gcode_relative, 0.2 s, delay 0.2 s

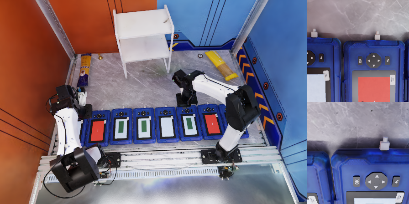R 259 -140 81, -2 0 -100, 1 -100 0, 0. L 213 367 136, 36 0 -93, 1 -100 0, 0. Camera -179 48 912, 50 -2 -87, -4 -100 0

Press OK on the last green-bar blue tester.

T1 G91 G1 X0.3 Y0.1 Z-5.8
